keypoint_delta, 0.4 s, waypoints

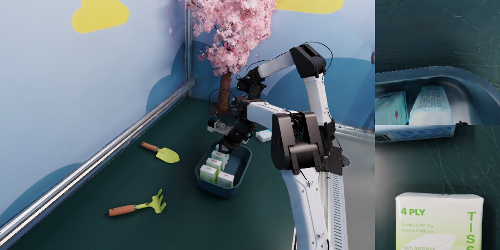R 295 631 970, -23 91 -33, -80 2 60, 44. L 144 593 710, -36 90 23, 56 2 83, 35. Camera 651, 0 56 83, 100 0 0

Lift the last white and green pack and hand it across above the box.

R501493499496498500503499494 L500465497503500502498499494
